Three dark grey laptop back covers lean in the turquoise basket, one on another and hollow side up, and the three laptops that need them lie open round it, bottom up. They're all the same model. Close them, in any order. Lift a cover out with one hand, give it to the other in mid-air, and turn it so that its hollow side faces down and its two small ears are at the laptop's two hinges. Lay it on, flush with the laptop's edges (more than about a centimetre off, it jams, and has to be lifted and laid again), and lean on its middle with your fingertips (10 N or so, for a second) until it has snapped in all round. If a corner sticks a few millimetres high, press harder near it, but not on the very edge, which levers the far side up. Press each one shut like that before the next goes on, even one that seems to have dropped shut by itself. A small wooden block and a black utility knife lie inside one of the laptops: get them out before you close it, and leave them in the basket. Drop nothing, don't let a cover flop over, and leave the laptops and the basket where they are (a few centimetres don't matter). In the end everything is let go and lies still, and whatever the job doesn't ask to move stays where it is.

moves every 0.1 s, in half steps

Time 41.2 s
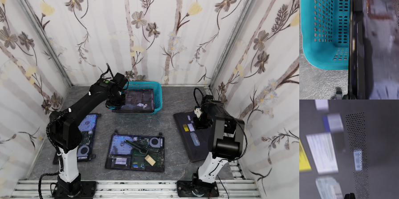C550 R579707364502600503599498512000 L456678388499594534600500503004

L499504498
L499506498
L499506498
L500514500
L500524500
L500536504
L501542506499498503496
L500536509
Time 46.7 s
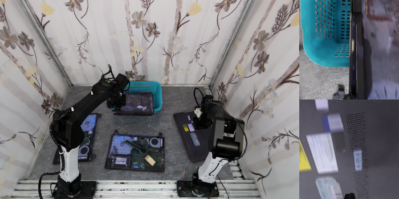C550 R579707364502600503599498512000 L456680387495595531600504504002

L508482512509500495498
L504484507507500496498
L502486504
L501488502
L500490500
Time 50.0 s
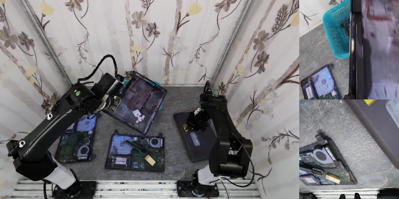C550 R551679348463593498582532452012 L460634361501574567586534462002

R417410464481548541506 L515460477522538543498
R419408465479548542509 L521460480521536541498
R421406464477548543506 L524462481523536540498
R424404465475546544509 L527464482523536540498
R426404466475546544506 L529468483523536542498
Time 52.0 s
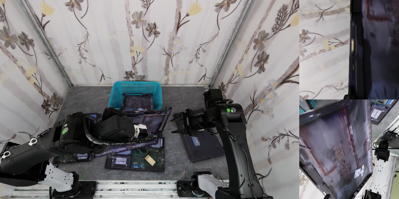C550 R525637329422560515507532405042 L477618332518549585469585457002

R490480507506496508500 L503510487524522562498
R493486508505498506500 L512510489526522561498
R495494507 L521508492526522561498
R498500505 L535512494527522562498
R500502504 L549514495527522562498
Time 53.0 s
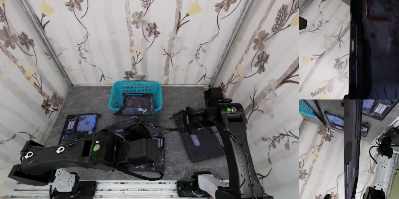C550 R524635330419557515507535406042 L498624326524542588417556496002

L595524506523514536498
L573520508520510530498
L563518509520508526498
L543514510518504522498
L527514509514500518498
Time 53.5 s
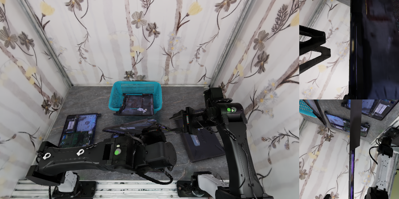C550 R524635330419557515507535406042 L510626326527539588412547506002

L516512510513498516498
L512512510510496515498
L511514508510496515498
L509514509510496515498
L506518508509496513498
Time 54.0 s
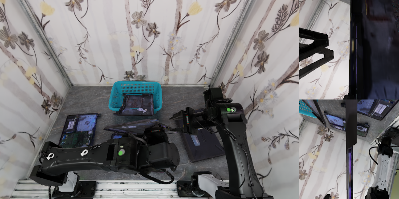C550 R524635330419557515507534406042 L511626326526538589411544507002

L503512505505498511498
L499506503503498505498
L498504501
L498504501
L498504501
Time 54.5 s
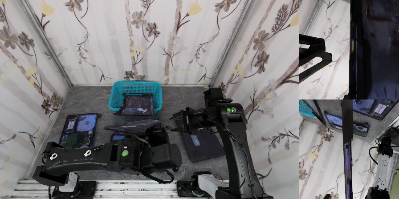C550 R524635330419557515507534406042 L512627327524537590409541508002

L497504499
hold
hold
hold
hold
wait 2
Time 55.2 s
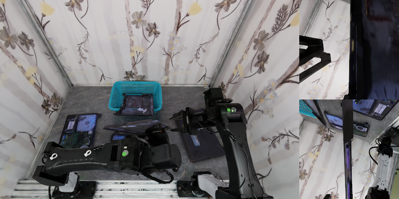C550 R524635330419557515507534406042 L511627327524537590409541508002

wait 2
R493504504501498502500
R486506507502496504500
R476512510504496504500
R467512514504498504500
R459516516504500504496
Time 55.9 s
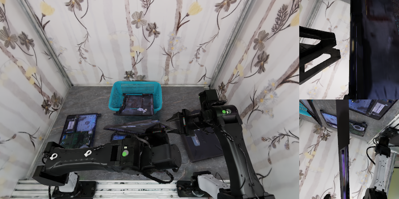C550 R520639330418556512510534406041 L511628327524537590409541507002

R457516522506502504500
R463514525506506504500
R467508528508508503489
R472504528508508503489
R474500524508506503494
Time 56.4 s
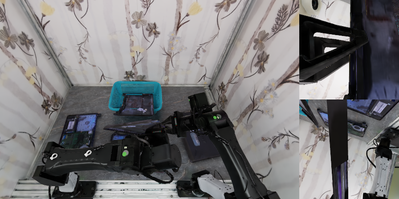C550 R514643331418556511510534406028 L511628327524537590409541507002

R478500522506506504500
R481498521505504502500
R482498518505504502492
R481498516505504502492
R481502516505504502500
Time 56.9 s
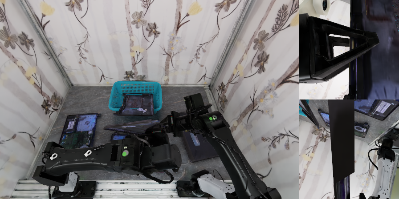C550 R511645332418556512509534406021 L511628327524537590409541507002

R486500516505504502500
R489496514506504504480
R493492513506502504480
R494492505504500503494 L499496503
R495494503 L500496504
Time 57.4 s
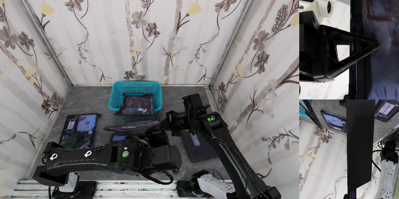C550 R510646333418556514508535407002 L511628326524537590409540508002

R495494503 L500496504
R495494503 L501496502
R495494503 L501496502
R495494503 L501496502
R495494503 L502496499
R496494502 L502496499
R496496502
R498496501
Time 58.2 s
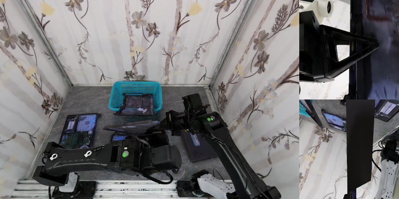C550 R509645334418556515508536407002 L511628326524537590408539508002

hold
L504498498
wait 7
L503498501499500498520
L503500501499500498520
L502502495499500498515
R502496499 L497514490
R502496499 L494514479499500507500
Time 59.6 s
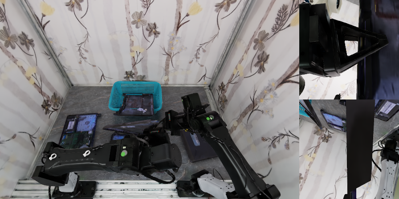C550 R509646334418556514508535407002 L512626326525536590411544508021

R502494499 L491514469500500509500
R496486497500498504499 L489516456500500509500
R492480497497494508499 L489520452501498511500
R483468497495490512499 L490522458500498513500
R476462497492486515499 L485526470501496515500
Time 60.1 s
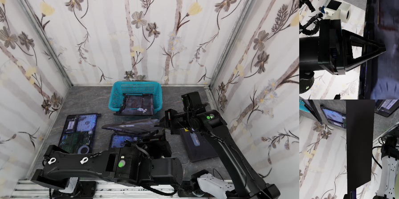C550 R507642334416553512509535407002 L513624318529536589413548509021

R463444494489478523499 L480526488502494517500
R453428490486470530499 L480524497505494518500
R431410492491462531499 L485520501505496518500
R416402493498456532499 L487520500505498518500
R401410499510456529499 L488520499505498518500
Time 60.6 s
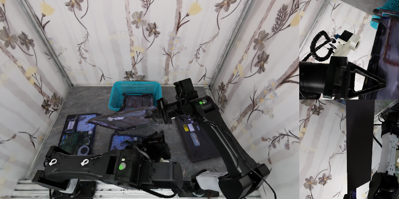C550 R495628336409540494521536409002 L512625317527536589412547508021

R392418508520458526499 L488520499504498516500
R385434525531464525499 L491520500504498516500
R381444540537470524499 L493516499504498512500
R381466558541476524499 L484508508500496504500
R383478570544480525499 L475498517497494499500
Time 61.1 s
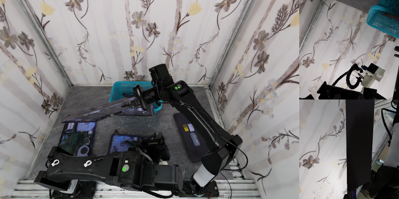C550 R472619342407531480534553423002 L510627317524537590409541507021

R389498581544484525499 L458490528494490492500
R395510589544488525499 L443478538493488486500
R403524592543492523499 L411468554488480477500
R408532594543494523499 L389456563484476468500
R415542593542496521499 L374456566481474463500
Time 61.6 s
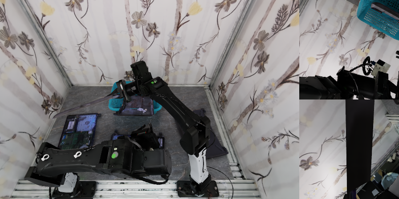C550 R452628360406526479534569436002 L498624326516538591413549495021

R418546591544500520499 L370464562478472462500
R417554585543502519499 L372474556478472462500
R417558580544506516499 L373482551478472462500
R409562568545510513499 L373488546478472462500
R404564562547514512499 L372488540479472459500
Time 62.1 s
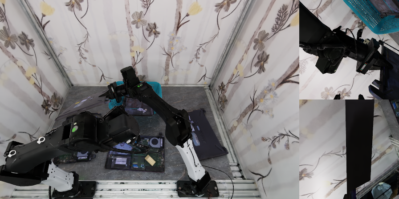C550 R436645373405525482531580449002 L470617339503543590430565471021

R396562546547518510499 L376490534481472458500
R390558535549520509499 L378494528481472458500
R386548515550524510499 L384498523483474457500
R383538503550526510499 L390500518485474458500
R385528486551526512499 L397500510487474457500
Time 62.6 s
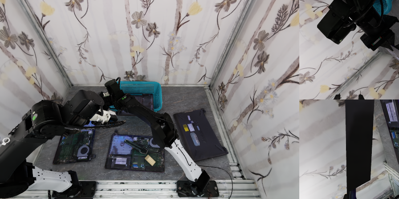C550 R414664372405530493530588464002 L441615346489551586456575450021

R387522476550528515499 L403496509491474455500
R400522466550526515499 L408498504493474456500
R410522460549526518499 L413498501495476455500
R440544461548522516499 L421496500498478456500
R466570468546518515499 L427494501502478456500
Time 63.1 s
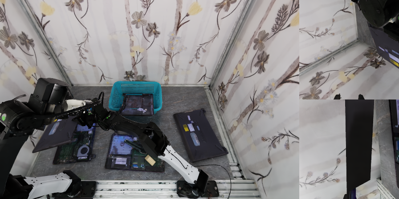C550 R396679355405530503529594483002 L415616346476559577490578438021

R503582487542512512499 L434494502505478457500
R526560503539508516499 L437492503509480460500
R529508517536504522499 L440492506510480461500
R528470524531504525499 L444490508513482464500
R527462527523506520499 L461488511516490470500
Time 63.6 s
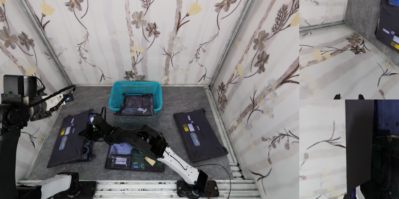C550 R399701348405530504530595498002 L395619343467566567525575438021

R529462526519506515499 L473484514519496475500
R523454527513508513499 L487482518518502482500
R516448528511508512499 L490482521517504485500
R512446528508510512499 L502480521517510489500
R510444529508510512499 L507478523517512494500
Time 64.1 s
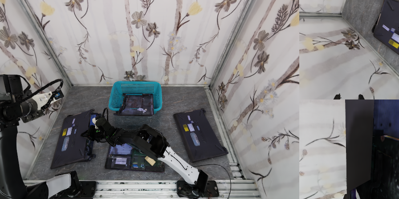C550 R402702348404529503529596502002 L389620342467569565538572443021

R510444529508510512499 L514476524517514498500
R510444529508510512499 L514476522515514499500
R507446528508510512499 L513476521515512499500
R502450521508508512499 L513476521515512499500
R496460511505504511499 L509478518513508500500
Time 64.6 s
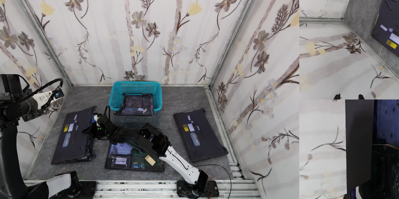C550 R403698352404527508527596502002 L390619344470567568537574443021

R493472499505500509499 L506482512512506501500
R493488495 L503488505507504501500
R496498496 L503492501
R498500496 L502496499
R498502496
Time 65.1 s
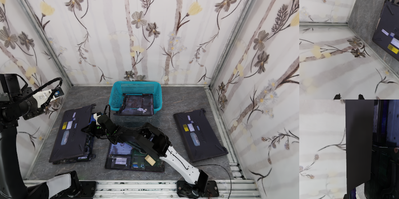C550 R403695353403523509524597504002 L390617345472564571535576445021

R498504496
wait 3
R500512500
R501522497499500498499
R501536497
R503550496501502497499
R504562498
R505572497498502492499
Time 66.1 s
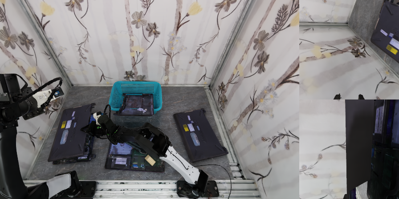C550 R403693353402520509520598506002 L390617345472564572535576446021

R503578496497502490514
R503586496497502490506
R503588496495502487513
R504586494495500485507
R504582494495500480514
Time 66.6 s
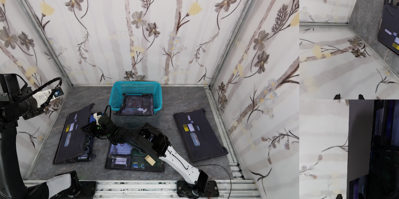C550 R403694353402518510519598507019 L390616345472564572535576446021

R504584494495500476508
R512592494494500474507
R520596495493500472500
R531596495494500471505
R544598498494500470500
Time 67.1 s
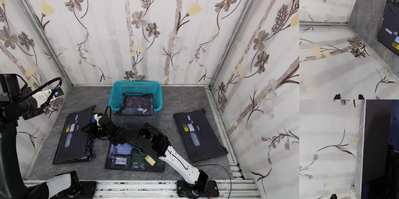C550 R404699352403523510523597506030 L390617345472564571535576446021

R550590497495500469508
R549566500497500472507
R552550505496500475508
R553552502496500475505
R544562498495500476500
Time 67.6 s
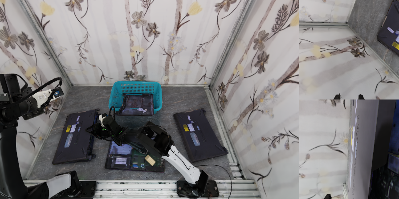C550 R411701353405528511529595507041 L390617345472564571536576445021

R538562490493498477500
R535552489493498481500
R535540489494498483500
R532532488495498485500
R529534486495498485500
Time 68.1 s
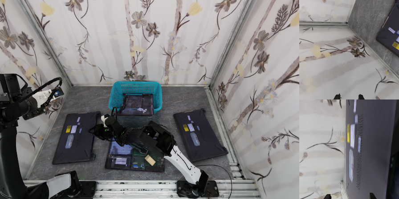C550 R414701352405530511530595507041 L390617345472564571536576445021

R527546482494498483500
R527554482493498481500
R523558484493498481500
R520558486493498481500
R519556488494498483500
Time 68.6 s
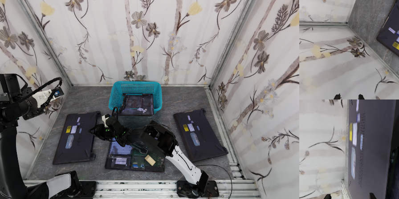C550 R416700351405530511530595507041 L390617345472564571536576445021

R517556489494498483500
R517556489494498483500
R516556487493498481500
R515552490494498483500
R513546491493498486500
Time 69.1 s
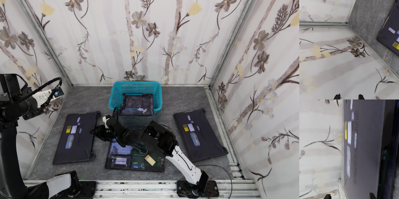C550 R417703351406533511533594507041 L390617345472564571536576445021

R510536493495500489500
R506526495495500491500
R504518498497500495500
R501510502
R500506500
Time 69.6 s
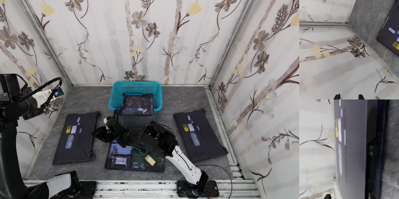C550 R418706350408537510537593505041 L390617345472564571536576445021

R498504501
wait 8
R497500490 L497510504498496496500
R498498479 L496518504497494495500
R504490460504502498500 L494538510492488488500
R508480440510504497500 L492558515488484486500
R513462437521506494500 L489578519486480480500
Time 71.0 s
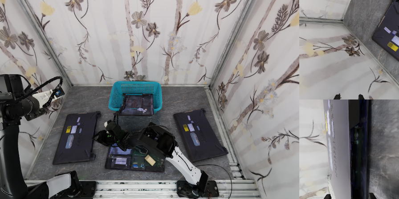C550 R420711343410542509543590505041 L390622345471569566543571444021

R511428452534508496500 L489588523484476477500
R512416478537510502500 L489572523489478479500
R519426493538512496500 L490570525490474480494
R525450496538512490500 L492574524490474480494
R527464495536512486500 L493576522490474480500
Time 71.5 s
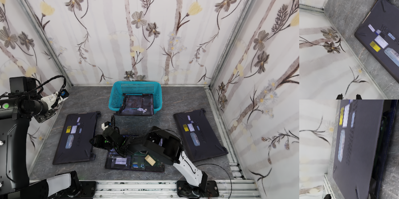C550 R421702338411542520545586522041 L388638348473580553560558444016

R528464493537510484500 L494582523489472479500
R530458494538510483500 L496584522489472479500
R531458495536510482500 L496582522490472480500
R534454496537510481500 L497586521487472479494
R538456499537510479500 L499588521487472479494
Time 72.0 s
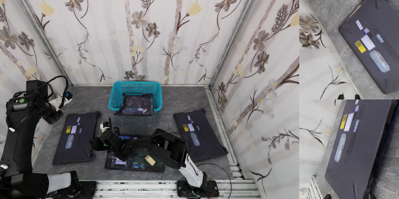C550 R425697336416545531554575538041 L387654351476588541576543451013

R540462500536510477500 L500586518488474481500
R543462501536510477505 L504590516487472479500
R545464500535510476505 L505590515487472479500
R545464500533510477500 L507588514487472479500
R546462502535510476500 L508594512487472479500
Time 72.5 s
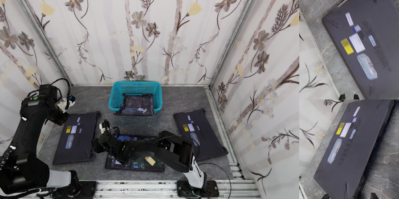C550 R429691335423547543564559550045 L387671354479594527588530462011

R549462504534510474500 L509596509486472478500
R552464505534510474500 L510594506486472478500
R553462507533508472500 L512596505486472478495
R555462506533508472500 L513596504486472478495
R555464506530508471500 L514596502486472478500
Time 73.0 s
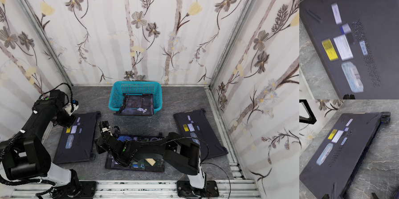C550 R435685336431548554572538558045 L389688356487598516596517476003

R557462507532508470500 L513598500484470477500
R562462507533510468500 L513598495484470477500
R557466507529508469500 L512586494486472480500
R563462509532510466500 L514578488488476481496
R569460512536510460500 L513572487490480485500
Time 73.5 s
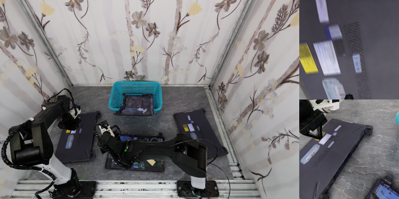C550 R443680338440549563577514562045 L390704358495600508599505491000

R576452513538510456505 L511566486491486487500
R580444516540510455505 L508562485491490491500
R582440519539510453500 L508550485495496494500
R582442521538510451500 L507542483495498494500
R582444521537510450500 L506538481493498495500
